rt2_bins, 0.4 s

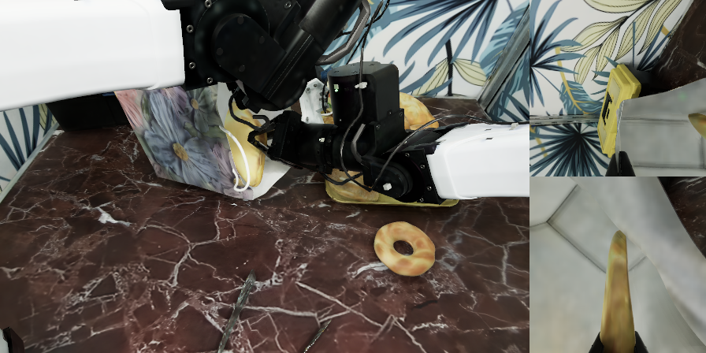R 340 31 180, 51 77 -38, 41 -61 -68, 15. L 374 61 308, 90 28 -33, -24 -32 -92, 2. Camera -36 11 511, 67 2 -74, 4 -100 1

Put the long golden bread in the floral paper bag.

0 127 129 128 128 128 129 153 128 128 128 128 128 128 255
